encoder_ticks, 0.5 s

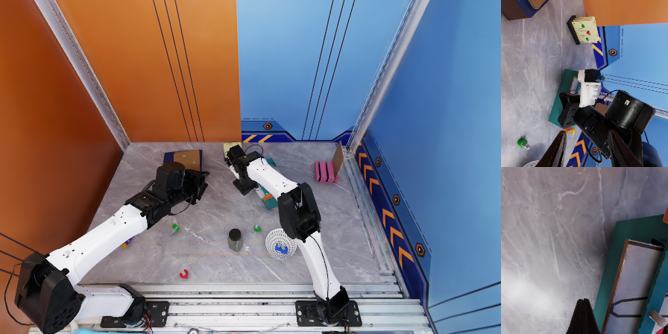R joints 33 135 119 -60 11 -10, 452 -51 68, 31 -3 -95, 62 -75 23, 0. L joints -30 76 60 -13 0 -90, 363 96 235, 75 -43 -50, 44 -25 86, 40. Camera -134 -58 879, 65 0 -76, 0 -100 0
2425,3578,3405,1360,2168,1937,0,1706,2916,2726,1898,2047,1020,40

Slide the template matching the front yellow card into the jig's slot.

2424,3569,3408,1359,2171,1933,0,1706,2916,2726,1898,2047,1020,40
